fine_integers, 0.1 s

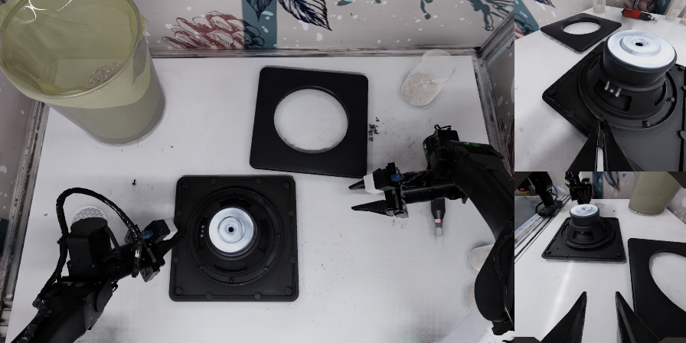R 335 -194 98, -5 88 -48, 100 6 0, 41. L 256 183 59, 43 -71 -56, -85 -53 1, 7. Camera 147 2 848, 31 1 -95, 0 -100 -1
33526,-19351,9799,-15126,-16001,-8941,4067,25578,18321,5882,21223,-11649,11237,688

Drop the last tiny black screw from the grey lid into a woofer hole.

33520,-19339,9789,-15128,-15987,-8926,4037,26184,17794,5707,21329,-11553,11171,0
